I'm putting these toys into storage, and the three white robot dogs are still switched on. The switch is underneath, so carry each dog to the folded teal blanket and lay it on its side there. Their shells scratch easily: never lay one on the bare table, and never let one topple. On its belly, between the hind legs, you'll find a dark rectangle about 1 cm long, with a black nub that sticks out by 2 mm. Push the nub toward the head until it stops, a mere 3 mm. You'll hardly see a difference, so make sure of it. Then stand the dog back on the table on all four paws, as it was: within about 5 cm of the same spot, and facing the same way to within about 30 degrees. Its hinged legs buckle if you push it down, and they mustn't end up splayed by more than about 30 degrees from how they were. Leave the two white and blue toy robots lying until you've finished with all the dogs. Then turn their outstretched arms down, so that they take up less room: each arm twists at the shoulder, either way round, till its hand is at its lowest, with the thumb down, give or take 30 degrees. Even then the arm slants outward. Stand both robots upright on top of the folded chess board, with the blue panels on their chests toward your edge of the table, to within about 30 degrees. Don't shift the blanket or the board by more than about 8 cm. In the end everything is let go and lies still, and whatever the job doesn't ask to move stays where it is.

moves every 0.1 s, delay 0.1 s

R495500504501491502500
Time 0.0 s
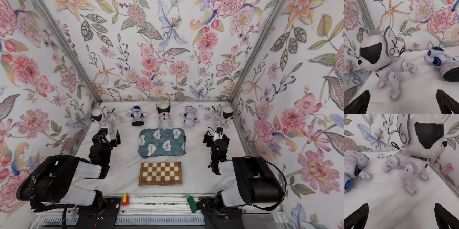C550 R569674357525527593597493476097 L403666358480511597596520518096

R490499508502481505500
R502496512506472508500
R513490514511465509500
R529484517516462507494
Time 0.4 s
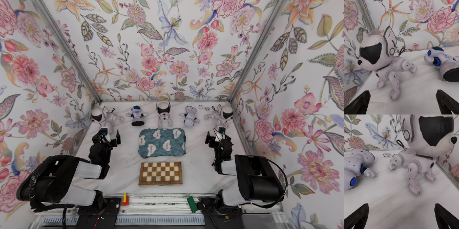C550 R575677358508529595600502491097 L403666358480511597596520518096

R534475520522458504494
R536472523523458499495
R535475523521460496500
R524481520516471494500
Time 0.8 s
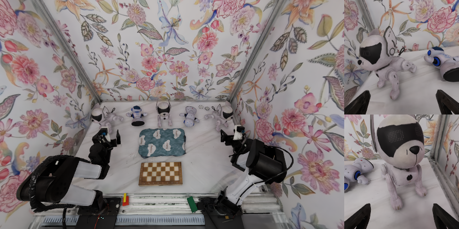C550 R597673367480511597598507519090 L403666358480511597596520518096

R516489517510482495500
R502497508504489497500
R498499504502494498500
R498501501501496499500
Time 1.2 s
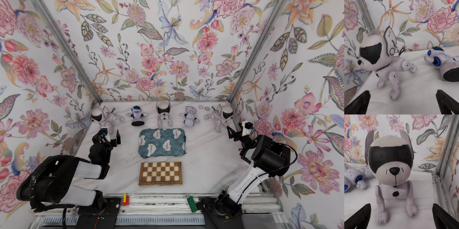C550 R601670371467504594594501533090 L403666358480511597596520518096

R499502501
R500502501
R501502502
R501502501
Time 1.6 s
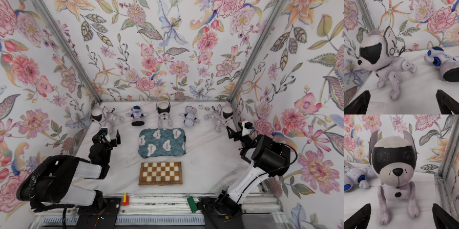C550 R601670371465504593594501535090 L403666358480511597596520518096

hold
hold
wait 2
R498500504500499499500
R495500508500497499500
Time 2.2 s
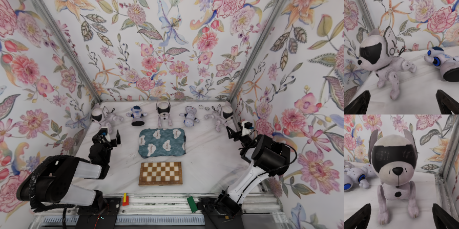C550 R601671371464504593593501536090 L403666358480511597596520518096

R489501517499493499500
R483503524498490500500
R477505528497488501500
R476506525496489502500
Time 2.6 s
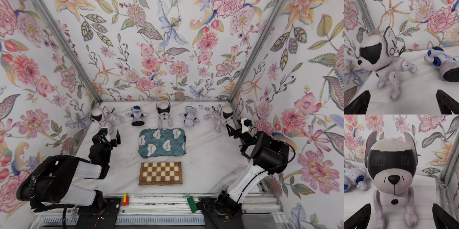C550 R599669378458503591591497542090 L403666358480511597596520518096

R480507520496491503500
R486507512496494503500
R489507510496496502500
R489506510497497502500
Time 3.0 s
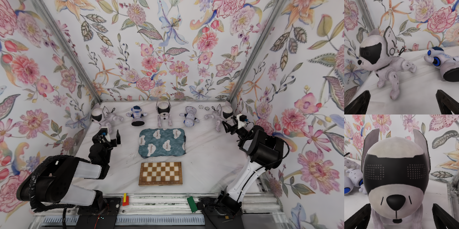C550 R595670383452504588588499548090 L403666358480511597596520518096

R489504511498497502500
R489504511498497502500
R490504510497498502500
R492502508497498502500
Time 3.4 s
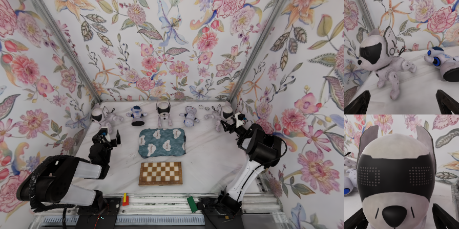C550 R593671386449504586586499551090 L403666358480511597596520518096

R491502508498499502500
R490503508498499502500
R491504507
R493503505
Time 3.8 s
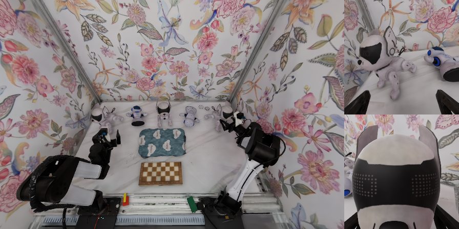C550 R592671388448505585585499552090 L403666358480511597596520518096

R496502504
R497502503
R497502503
R497502503
R497502503
R498502502
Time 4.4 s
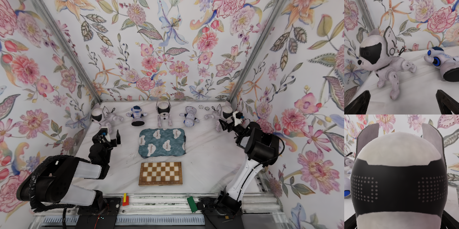C550 R591671388447505585585499553090 L403666358480511597596520518096

R499501501
hold
hold
hold
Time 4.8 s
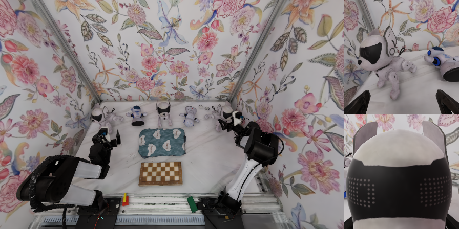C550 R591671389448505585585501552090 L403666358480511597596520518096

hold
hold
R499499500500500500484
R498498501500500500484
R498498501500500500492
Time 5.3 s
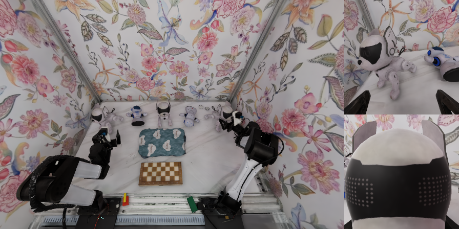C550 R591672389448505585585501552075 L403666358480511597596520518096

R499498501
R498498501500500499460
R498498501500500499460
R499498500500500500460
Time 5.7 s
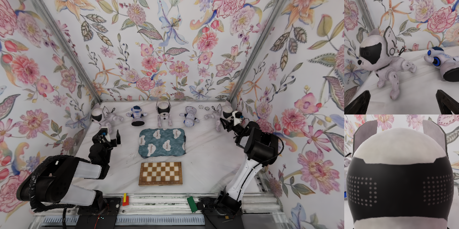C550 R591671389448505585586501552060 L403666358480511597596520518096

R499499499500499500460
R499499499500499500460
R499493499
R500488500
R500473500
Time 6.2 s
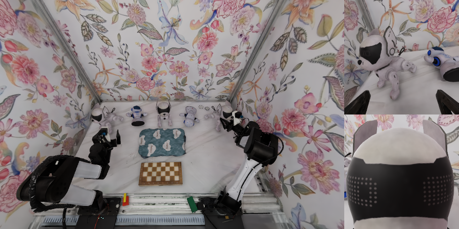C550 R591671389448505585586501552060 L403666358480511597596520518096

R500459500500500501490
R499444499499502504490
R498430499500503505490
R488421494499505511490
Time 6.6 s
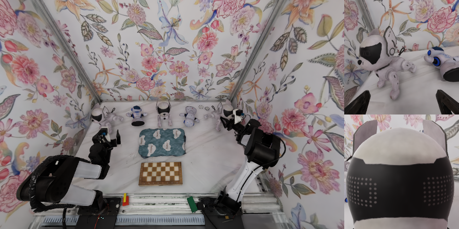C550 R590668389449510585586511550060 L403666358480511597596520518096

R478419488497507517490
R462429479495507525490
R451442472493507530490
R447454470492506532490
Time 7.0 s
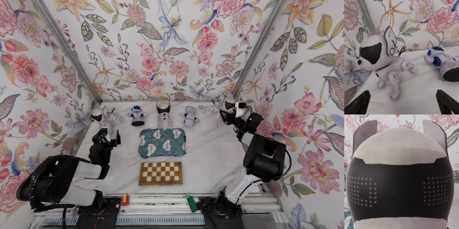C550 R579649384452510587583537541060 L403666358480511597596520518096

R447457470493506533490
R450457471495505532490
R451457471496505531490
R453462472496503530490
